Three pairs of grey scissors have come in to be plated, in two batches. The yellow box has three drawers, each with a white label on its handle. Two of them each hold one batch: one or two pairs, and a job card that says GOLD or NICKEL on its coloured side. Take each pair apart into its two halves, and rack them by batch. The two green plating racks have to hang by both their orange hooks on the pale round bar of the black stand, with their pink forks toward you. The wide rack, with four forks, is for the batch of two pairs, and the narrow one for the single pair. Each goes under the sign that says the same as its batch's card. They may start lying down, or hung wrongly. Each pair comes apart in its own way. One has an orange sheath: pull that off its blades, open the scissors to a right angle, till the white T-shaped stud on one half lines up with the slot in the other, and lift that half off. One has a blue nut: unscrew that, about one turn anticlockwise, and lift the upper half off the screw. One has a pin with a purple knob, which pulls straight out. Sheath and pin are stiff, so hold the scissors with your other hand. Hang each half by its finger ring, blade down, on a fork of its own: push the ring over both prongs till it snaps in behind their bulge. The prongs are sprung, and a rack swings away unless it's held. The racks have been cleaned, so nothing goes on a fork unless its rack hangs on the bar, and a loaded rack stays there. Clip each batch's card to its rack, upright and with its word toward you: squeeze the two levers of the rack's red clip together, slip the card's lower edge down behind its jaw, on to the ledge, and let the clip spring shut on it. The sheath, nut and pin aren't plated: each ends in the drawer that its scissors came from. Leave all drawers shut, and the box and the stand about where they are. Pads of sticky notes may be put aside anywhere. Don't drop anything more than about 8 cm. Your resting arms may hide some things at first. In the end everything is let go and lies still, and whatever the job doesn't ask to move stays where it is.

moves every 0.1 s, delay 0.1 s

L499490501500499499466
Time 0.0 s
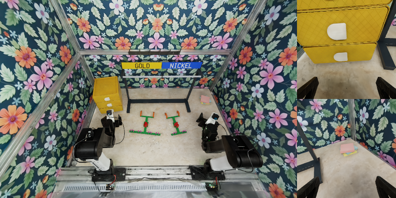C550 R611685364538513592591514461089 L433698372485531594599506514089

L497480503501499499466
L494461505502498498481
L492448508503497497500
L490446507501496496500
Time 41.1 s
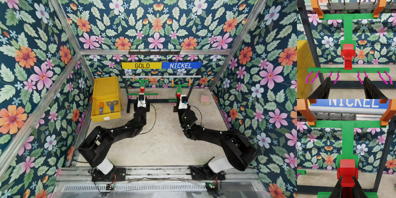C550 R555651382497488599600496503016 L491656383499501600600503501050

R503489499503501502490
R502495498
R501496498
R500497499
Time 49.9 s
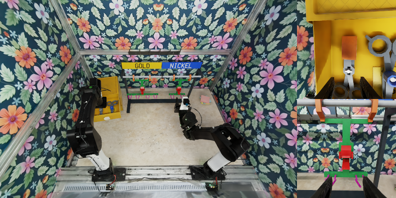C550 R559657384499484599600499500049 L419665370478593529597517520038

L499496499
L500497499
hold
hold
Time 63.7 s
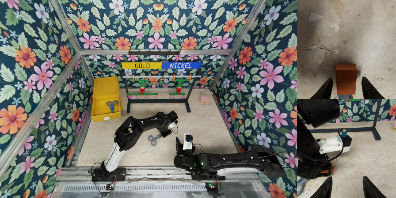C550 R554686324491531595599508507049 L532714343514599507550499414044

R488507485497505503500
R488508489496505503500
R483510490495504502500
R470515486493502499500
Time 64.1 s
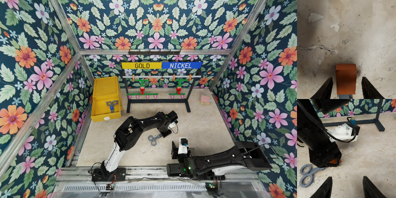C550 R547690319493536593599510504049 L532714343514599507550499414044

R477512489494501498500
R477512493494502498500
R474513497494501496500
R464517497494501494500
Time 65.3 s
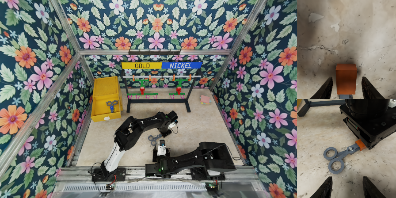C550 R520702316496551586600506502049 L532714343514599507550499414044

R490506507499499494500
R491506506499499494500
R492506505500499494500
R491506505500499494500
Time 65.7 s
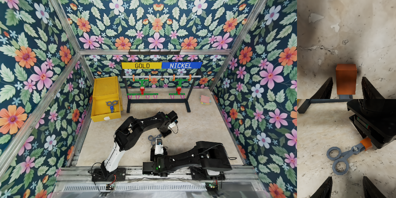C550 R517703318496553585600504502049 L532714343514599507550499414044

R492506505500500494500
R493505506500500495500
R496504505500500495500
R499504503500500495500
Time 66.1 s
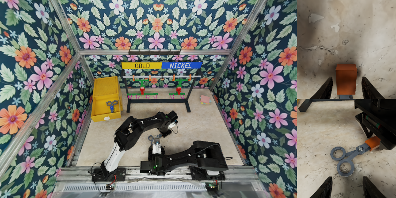C550 R514704318496554584600503502049 L532714343514599507550499414044

R500503502501500495500
R500503502501500495500
R501503502501500495500
R501503503501500495500
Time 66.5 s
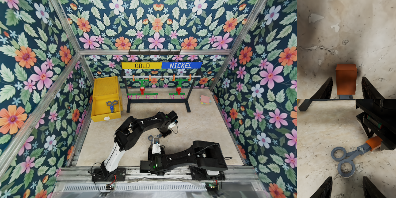C550 R513704319496554584600503502049 L532714343514599507550499414044

R502502502501500496500
R503501502501500497500
R502499501
R501499501
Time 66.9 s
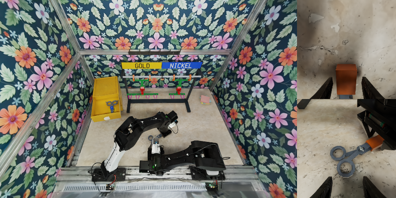C550 R513705319498554584600500503049 L532714343514599507550499414044

hold
hold
hold
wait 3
R498506506 L498506500
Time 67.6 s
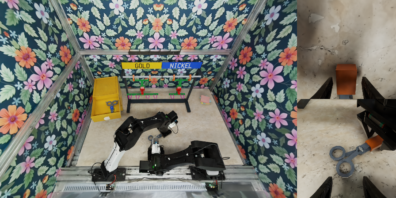C550 R514705319498554584600499503049 L532714343514599507550499414044

R496512510 L497510500
R496512510 L496510499
R496513509 L497508499
R497512507 L499504500
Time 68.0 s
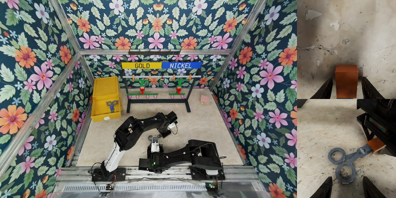C550 R513708322500554584600498501049 L531715342514599507550499414044

R499513506 L499503501
R500512504 L498503500
R501511504 L498503499
R501510503 L498503499
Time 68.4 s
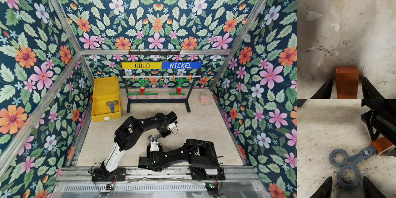C550 R512710324499553585600499502049 L531716343514599508550499414044

R502512503 L499502499
R502513503
R502511503
R502508501
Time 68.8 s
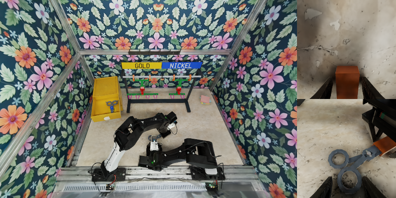C550 R512712326499553585600499502049 L531716343514599507550499414044

R502506500
R503506498
R503506498
R504506498
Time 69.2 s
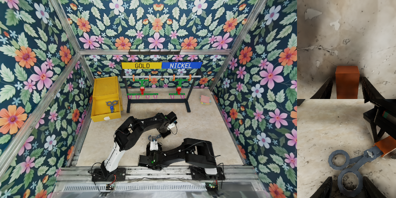C550 R511713326499553585600499502049 L531716343514599507550499414044

R503504499
R501503499
hold
hold
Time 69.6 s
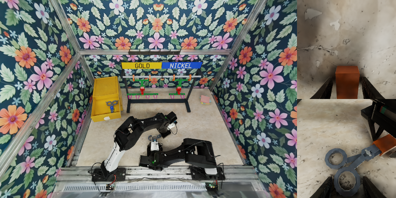C550 R513714326499553585600499502049 L531716343514599507550499414044

hold
hold
R500501499499500499485 L499500500500499500479
R500501499499500499485 L499500500500499500479
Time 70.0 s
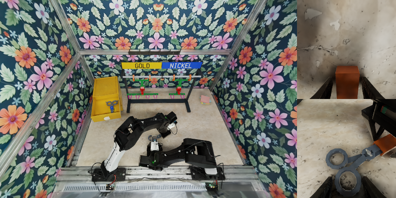C550 R512714326498553585600499502049 L531716343514599507550499414044

R500501499499500499492 L500500499500499500488
R500501500499500500495 L500500498500500500494
R500501500499500500495 L500500498500500500494
R500501499499500500495 L500500498500500500495
R500501499499500500505 L500500498500500500505
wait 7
L503500500
L506500502
L510500504
L513500506
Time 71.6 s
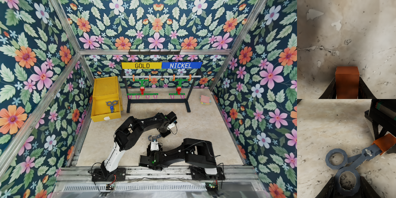C550 R512714326498553585600499502040 L531716343513599508550500414029

L517500509
L521500512
L524501514501499497500
R499500498 L525501515502499496500
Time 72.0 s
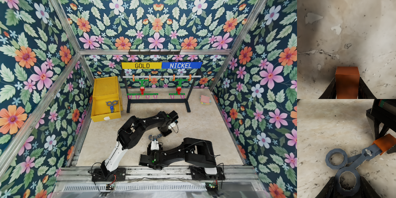C550 R513714327500553585600499501040 L532716344509599505550499414029

R498500497 L527500516503499495500
R497500497 L527500516505499493500
R497500497 L529500518506499492500
R497500496 L531500519507499491500
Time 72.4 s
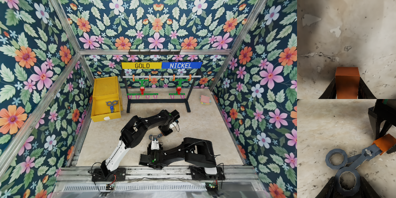C550 R513714327500553585600499500040 L533716344505600501550499414029

R497500496 L534500521507499490500
R497500496 L536500522507499489500
R496500496 L537500523508499489500
R496500496 L537500523508499488500
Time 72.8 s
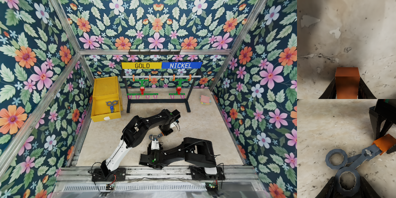C550 R514714328501553585600498500040 L533716344502600499550498414029

R495500495 L536500522509499487500
R495500495 L535500522509499487500
R495500495 L535500522510499486500
R495500495 L535500522510499486500
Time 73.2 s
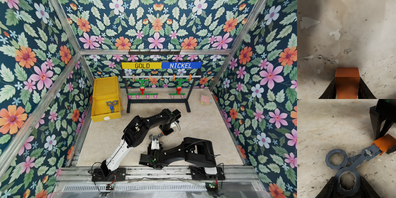C550 R514714328501553585600498500040 L533716344501600499550498414029

R495500495 L535500522509499486500
R495500496 L535500522509499486500
R495500496 L535500522510499486500
R495500496 L538500524511499484500
R495500496 L540500526513499482500
R496500496 L543500528515499479500
R496500496 L546500530516499477500
R497500498 L546500530515499479500
R498500499 L548500532516499478500
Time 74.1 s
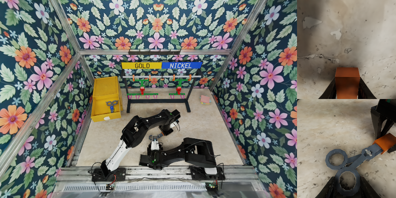C550 R513714327500553585600498501040 L533716344504600501551499414029

L550500533517500476500
L549500532517500477500
L551500534518500476500
L553500536518500475500
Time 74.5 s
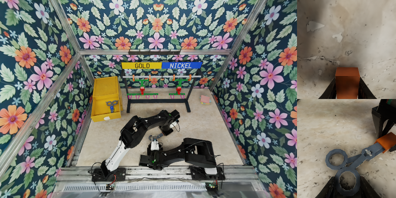C550 R513714326500553585600498502040 L534716345508600504552499415029

L500500500500500500500
L500500500500500500500
L500499501
L502499501
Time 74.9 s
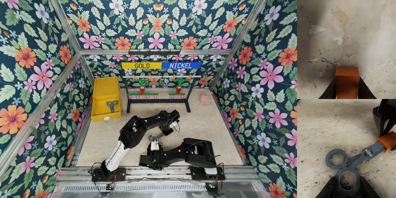C550 R513714326500553585600498502040 L535716345510599505552499415029

L502500499502501498500
L501500498503502496500
L501500497503502496500
L501500498502502497500
L501500498
hold
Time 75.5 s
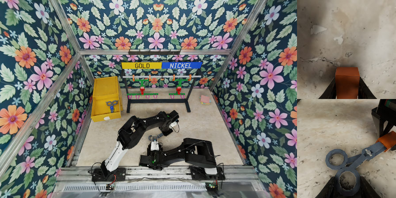C550 R513714326499553585600498502040 L535716345513599508552500414029

L501500498
L501500498
L500500497
L500500497
R500500500500501500514 L500500497500501500516
R500500500500501500513 L501500498500501500516
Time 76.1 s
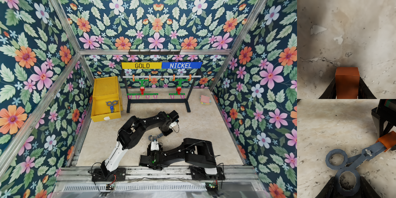C550 R513714326499554584600498502042 L535716345514599508552499414031

R501498502502501499509 L501500498500501500511
R502496503503501499500
R502496503503501499500
R502496503503501499500
R502496503503501499500
R502496503503501499500
R502487497503501499500 L499492500
R502478490503501499500 L499484500
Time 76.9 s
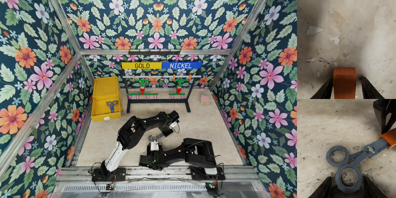C550 R512715325498556583600499502052 L535716345515599507551499414044

R501469485503501499500 L498470500
R501462483503501501500 L498455500
R503467491503502502500 L499455501
R506477497503502501500 L497461501503500497500
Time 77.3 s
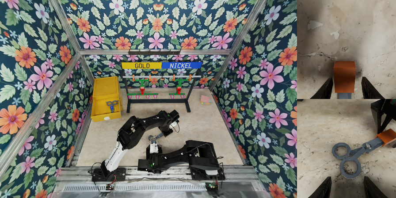C550 R511709320498556583600498504052 L534713344512599505551498414044

R507487502503502500500 L493468499503500498500
R504490503503501500500 L493471499503500497500
R502490503503501501500 L493473500503499497500
R501490503503501502500 L494475501503499497500
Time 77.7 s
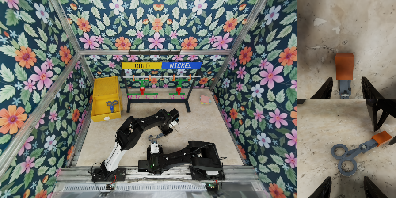C550 R512707319500556583600497502052 L533709343511599505551498414044

R500491503503501502500 L497476503503499497500
R499492502 L499477504503499496500
R500496501 L500477504503500496500
R499498501 L500478504503500496500
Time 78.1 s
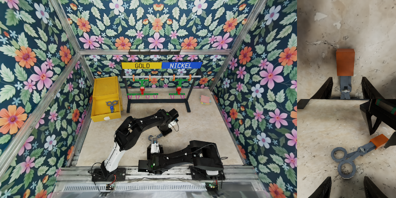C550 R513705320500554584600498502052 L531709342511599504551498414044

L502477504504500496500
L502477504504500496500
L502479503503500497500
L501486502
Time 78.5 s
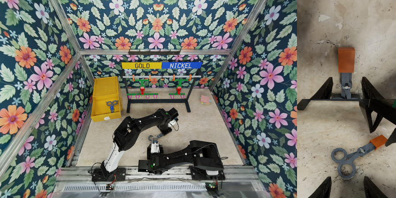C550 R513705320500553585600498501052 L531706343513599506551499414044

L501495502
L501499502
L502499503
L502500502
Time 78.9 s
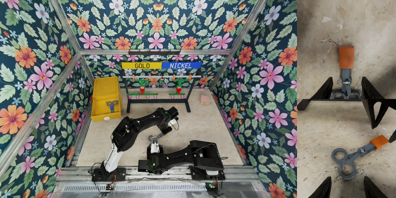C550 R513705320500553585600498501052 L531703343514599507551499414044

L501501502
L500503500
L500503500
L500503500
L500503500
L500503500
L500503500
L500503500
L500503500
L500503500
L500503500
L500503500
L500503500
L500502500
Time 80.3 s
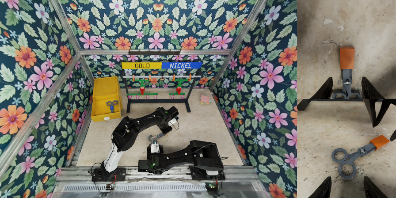C550 R512705320500553585600499501052 L531703343514599507551499414044

hold
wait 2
R500508504 L500510500500499499500
R500515508 L499517500
R500515508 L498518499500498500500
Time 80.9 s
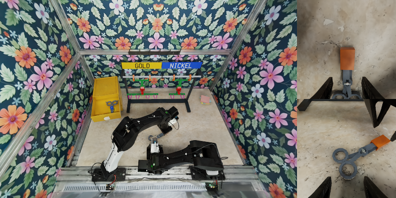C550 R512704320498553585600500502052 L531704344514599508551499414044

R504520508 L498519498
R505522506499500496500 L500517499
R506525505499500495500 L499517499
R506524504499500494500 L499515499
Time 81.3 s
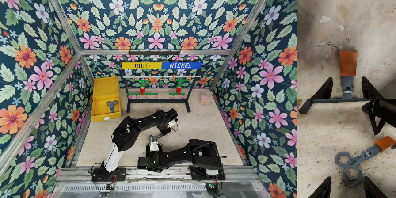C550 R510706323497553585600504501052 L531709343515599508551499414044

R507523504499499494500 L499513499
R508522504499499494500 L499512498
R508522504499499495500 L498512498
R507523504498499495500 L497512498
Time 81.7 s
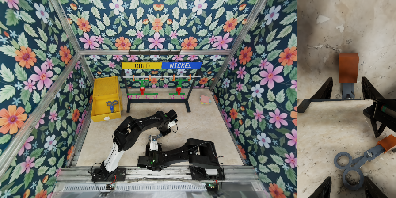C550 R510708325498552585600503500052 L531712344515599508551499414044

R507522502498499495500 L498511498
R507520500498499495500 L497508498
R507518498498499494500 L497506498
R508517498498499494500 L497505497
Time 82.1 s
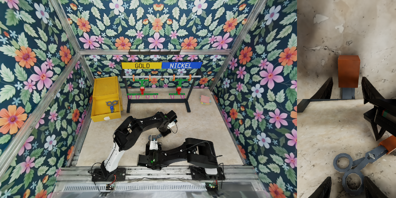C550 R510710326498552585600504500052 L531714344515598508551499414044

R508517498498499494500 L497504497
R508516498498499494500 L496504497
R508514498498499495500 L497503497
R505509498498500497500 L498502498
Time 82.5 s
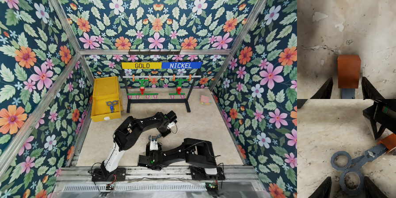C550 R511712326499553585600500501052 L531715343515599508552499414044

R502504499
hold
hold
hold
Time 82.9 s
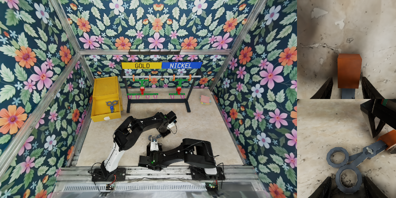C550 R512714326500554584600498501052 L531715343514599508552499415044

R500499500500500500482 L501499500500499500479
R500499500500500500482 L501499500500499500479
R500499500500500500490 L501499500500500500488
R500499500501500500495 L500499500500500500495
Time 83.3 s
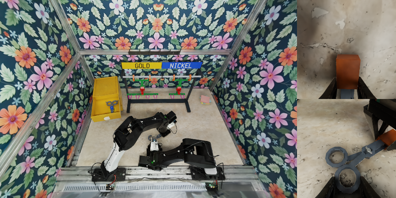C550 R512714326500554584600498501040 L530715343514599508553499415028

R500499500501500500495 L501499500500500500495
R500499500501500500495 L501499500500500500495
R500499501501500500505 L500499500500500500505
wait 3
L504499502
L507499504
L510499506
L512499508
L515499510
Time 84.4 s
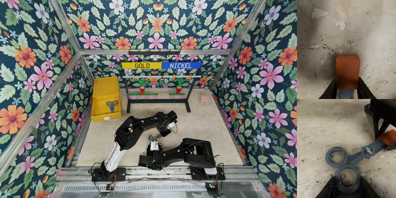C550 R512714326500554584600498501040 L531715344512599507553499415028

L519500512
R498499498 L522500514502500497500
R498499497 L524500516503500496500
R497499497 L526500517504500494500
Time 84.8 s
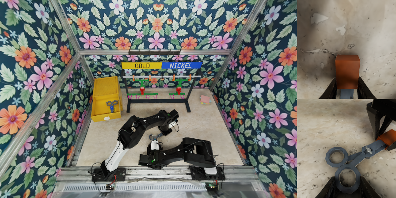C550 R513714327502554584600498499040 L532715344508600503553499415028

R497499496 L525500517505500493500
R497499497 L523500515505500493500
R498500498 L520500512504500495500
L517500510502500496500
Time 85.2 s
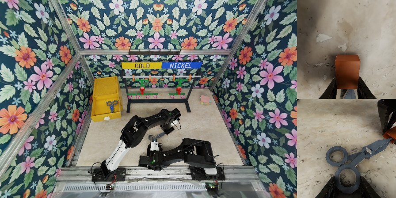C550 R512714326500553585600498501040 L537715348511599506554499416028

R501500503 L514501508
R502500503 L511501505
R502500503 L507501502
R501500502 L504501500
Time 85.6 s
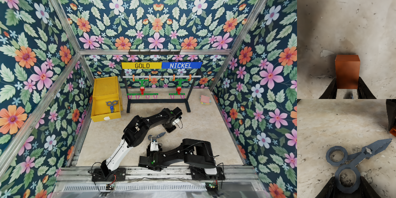C550 R512714325499553585600499502040 L541715351514599508554499416028

L502501498
L502501498
L502501498
L502501499
L502501499
L502501499
hold
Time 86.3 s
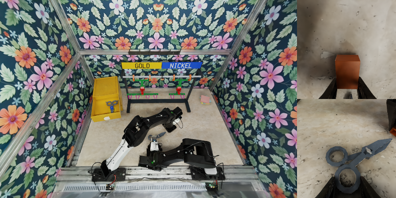C550 R512714326500553585600498501040 L541715351514599508554499416028

hold
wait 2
R500500499499500500514 L501486499
R500500499499500500513 L501472499
R500500500499500500509 L490462501501496500500
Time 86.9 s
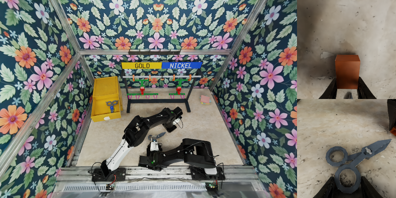C550 R512714326500553585600498501048 L542714351514599508554499416028

L479458503502491500500
L467458503502488501500
R499493495 L461452505504485500500
R499487491 L457449510507482500500
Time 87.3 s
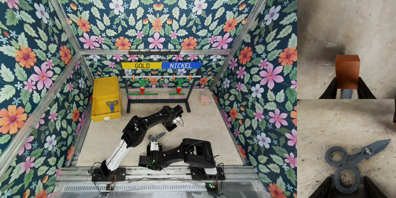C550 R512714326500553584600498501052 L539707350512599508558499418028

R499481488 L454452512507480500500
R499483489 L465465510506485500500
R499480488500501503500 L464467509505485500500
R501480488500501503500 L462467508505484500500
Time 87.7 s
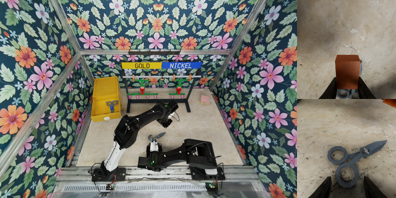C550 R512711324501554584600496502052 L529696353511598514570503428028

R501477486501501503500 L455462508506482501500
R501480488501501503500 L462464508506485500500
R501486493 L462462508507485500500
R502491497 L460464507506485500500
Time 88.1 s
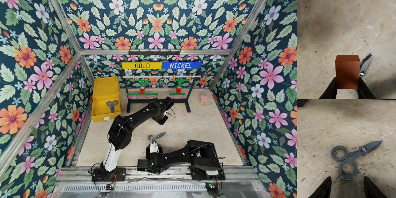C550 R512707320501554584600497502052 L521689355508598519579505439028

R502493499 L454463507506483501500
R500493499 L460468506506486501500
R499493499501500503500 L460466506506486500500
R499493499501500503500 L458467505506485500500
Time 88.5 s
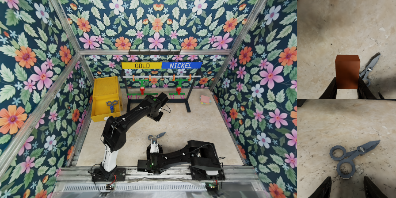C550 R513706320502554584600496501052 L512681358506597523586507450028

R499495499 L453465506506483501500
R500498499 L459469505506486501500
L459468504506486501500
L459466505507485500500
